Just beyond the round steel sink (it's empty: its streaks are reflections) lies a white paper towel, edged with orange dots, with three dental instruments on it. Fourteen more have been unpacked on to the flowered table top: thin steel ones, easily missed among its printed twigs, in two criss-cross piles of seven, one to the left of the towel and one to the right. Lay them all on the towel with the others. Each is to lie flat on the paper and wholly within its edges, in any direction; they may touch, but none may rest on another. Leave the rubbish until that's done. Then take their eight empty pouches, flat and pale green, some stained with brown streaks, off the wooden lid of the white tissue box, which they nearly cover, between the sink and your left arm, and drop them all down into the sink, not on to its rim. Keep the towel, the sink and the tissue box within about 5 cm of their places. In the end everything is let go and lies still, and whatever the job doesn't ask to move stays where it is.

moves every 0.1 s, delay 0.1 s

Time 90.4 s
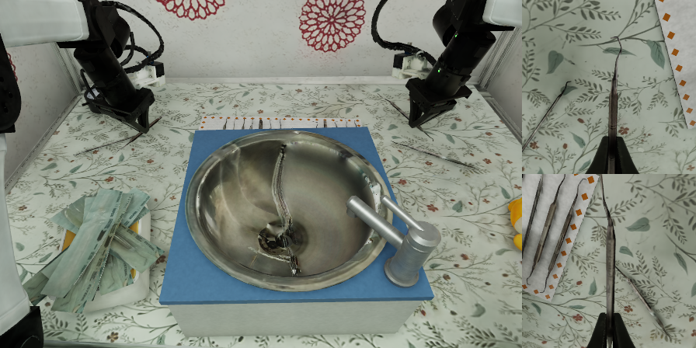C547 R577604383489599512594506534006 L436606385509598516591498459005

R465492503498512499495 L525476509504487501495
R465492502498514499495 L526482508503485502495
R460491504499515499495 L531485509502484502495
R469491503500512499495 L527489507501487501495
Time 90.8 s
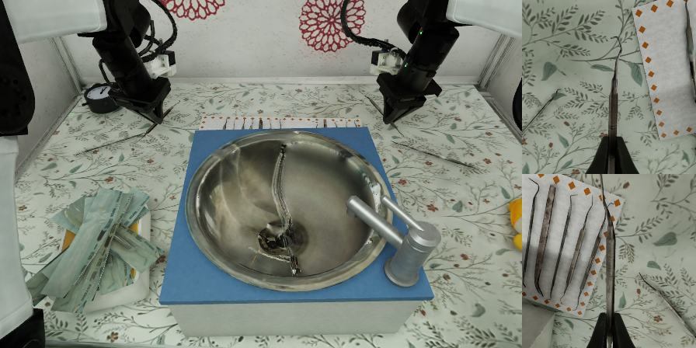C547 R565604385490599511597508524006 L444602387507598520595499469005

R465492500499512499495 L527493507501486501495
R464492500499513499495 L526495506500485501495
R459493501499514498495 L531494509501484502495
R468493498500511498495 L527493507501487502495
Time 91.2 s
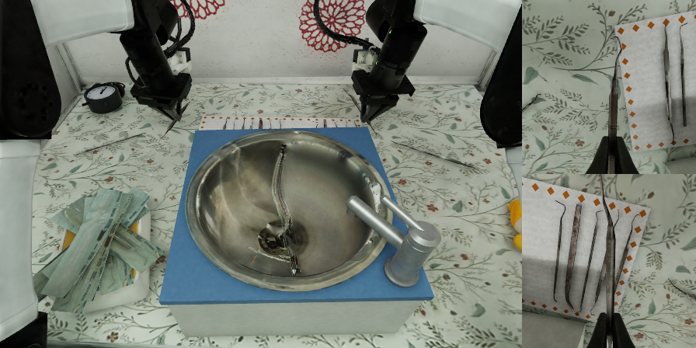C547 R553604386490599510599509513006 L454602389505598520598499479005

R467495495500511498495 L525496504501489501495
R467496493500512498495 L520498504501489502495
R461497496501513499495 L521500506501488502495
R470497498501510499495 L516498505501490502495
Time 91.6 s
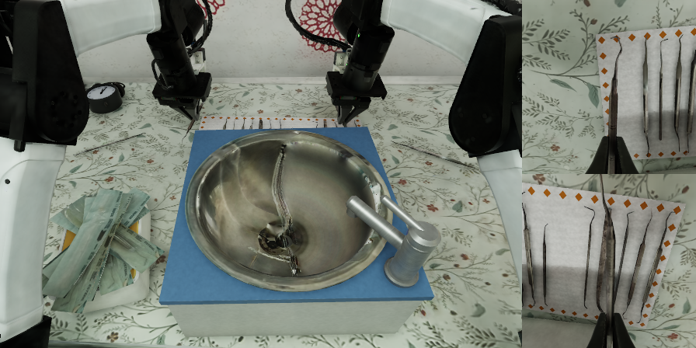C547 R541604385491599509600509503006 L462603391504598520599499487005

R469503495501509499495 L516506503501492502495
R471507494501509499495 L512512501501493502495
R477505496502507498495 L508510503502494502495
R484513500502505498495 L506515503502496501495
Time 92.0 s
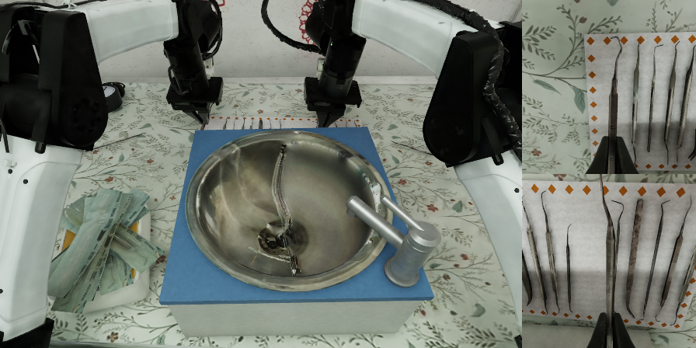C547 R531607383491599508599509495006 L467607391502598519600499493005

R490518502502503498495 L504517503502497501495
R495520504502503498495 L503518503503498502495
R496519504502502498495 L504515504503498502495
R495512506503501498495 L504510505503498501495
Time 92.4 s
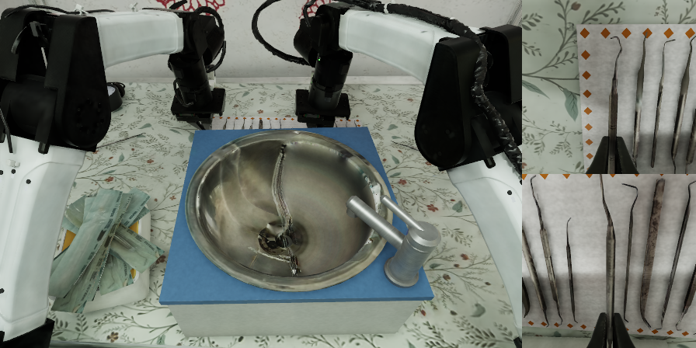C547 R528614382492599506599509491006 L467614391501598518600500495005

R496509505504500498495 L505505505504498501495
R496507504504499498495 L504504504503499501495
R496506503504499498495 L504504502503499502495
R496502505504499499495 L504502503503499502495
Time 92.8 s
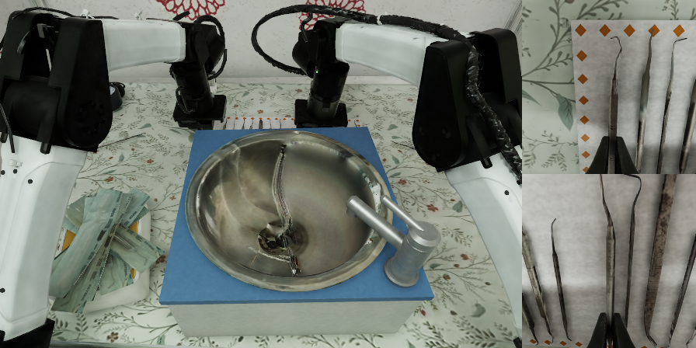C547 R528619382493600506599508490006 L467617391502598519600499495005

R495501505505499499495 L503504502502499502495
R496502504504499499495 L504503502
R496501503504499498495 L503503501
R496496503504499499495 L503502500
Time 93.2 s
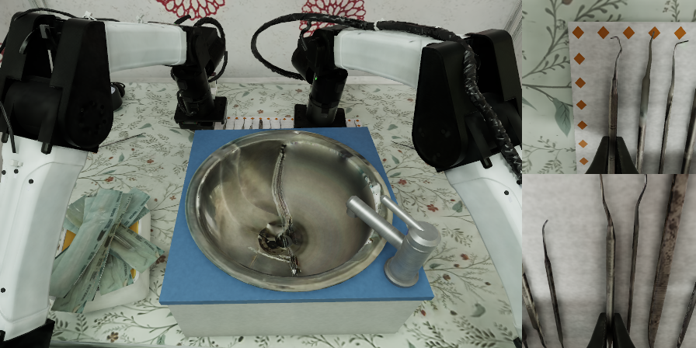C547 R528622382492599507599508490006 L468618392502598520600499495005

R497495502503499498495 L503500500
R497495501502499498495 L503499501
R498494500 L503499501
R497494500 L503498501
